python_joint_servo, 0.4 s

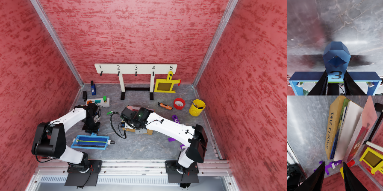R joints 62 92 85 -73 20 -33, 203 -52 188, 39 -4 -92, 92 6 38, 39. L joints -5 87 52 -63 0 -3, 202 286 55, -16 1 -99, -4 -100 -1, 34. Camera -125 -63 881, 63 0 -77, 1 -100 0
right.servo_j([1.078, 1.604, 1.483, -1.272, 0.355, -0.571])
right.gripper.move(0.039)
left.servo_j([-0.089, 1.523, 0.904, -1.101, 0.008, -0.056])
left.gripper.move(0.034)

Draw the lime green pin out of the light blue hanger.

right.servo_j([1.277, 1.777, 1.440, -0.874, 0.213, -0.333])
right.gripper.move(0.040)
left.gripper.move(0.000)
